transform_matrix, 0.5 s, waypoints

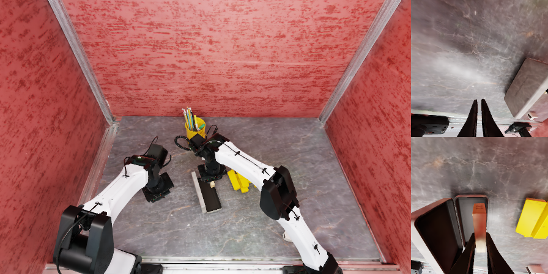R 335 37 70, 2 0 -100, 32 -95 1, 14. L 255 215 98, 8 -15 -99, 51 -85 17, 5. Camera -103 68 888, 63 -1 -78, 1 -100 1
right matrix: 0.949 0.316 0.020 0.335 0.316 -0.949 -0.003 0.037 0.018 0.009 -1.000 0.070; gripper: 0.014
left matrix: 0.859 0.506 0.077 0.255 0.512 -0.846 -0.149 0.215 -0.010 0.168 -0.986 0.098; gripper: 0.005

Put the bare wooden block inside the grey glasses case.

right matrix: 0.952 0.306 -0.014 0.327 0.306 -0.952 -0.014 0.042 -0.017 0.009 -1.000 0.054; gripper: 0.010
left matrix: 0.859 0.507 0.077 0.255 0.512 -0.846 -0.149 0.215 -0.011 0.167 -0.986 0.098; gripper: 0.003
